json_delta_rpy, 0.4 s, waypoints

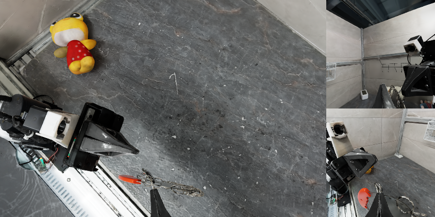R 118 -15 347, 49 86 -17, 87 -49 1, 1. L 139 63 366, 35 -78 52, -89 -45 -7, 0. Camera 145 -2 750, 19 18 -97, 70 -71 0

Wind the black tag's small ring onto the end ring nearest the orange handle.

{"right": {"position": {"x": -0.8, "y": 1.5, "z": 6.8}, "rotation": {"roll": 1.4, "pitch": -0.3, "yaw": 0.3}, "grip": 0.00}, "left": {"position": {"x": -9.8, "y": -19.4, "z": -25.2}, "rotation": {"roll": 4.2, "pitch": 0.3, "yaw": -6.3}}}
